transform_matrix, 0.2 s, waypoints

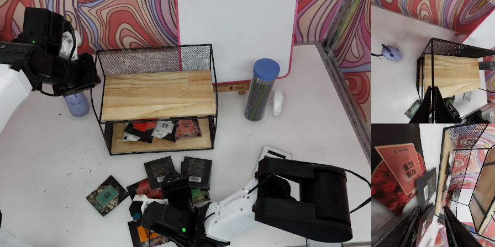R 226 14 34, 90 15 -42, 41 6 91, 45. L 399 183 241, 52 -32 -79, -1 -93 37, 4. Camera -120 -1 790, 57 -3 -82, -6 -100 -1
right matrix: -0.163 0.410 0.897 0.226 0.987 0.063 0.151 0.014 0.006 0.910 -0.415 0.034; gripper: 0.045
left matrix: 0.853 -0.005 0.522 0.399 0.189 -0.929 -0.319 0.183 0.486 0.370 -0.791 0.241; gripper: 0.004

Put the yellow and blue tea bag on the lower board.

right matrix: -0.180 0.419 0.890 0.230 0.984 0.094 0.154 0.017 -0.019 0.903 -0.429 0.029; gripper: 0.046
left matrix: 0.869 -0.002 0.495 0.394 0.180 -0.930 -0.320 0.183 0.460 0.367 -0.808 0.239; gripper: 0.000
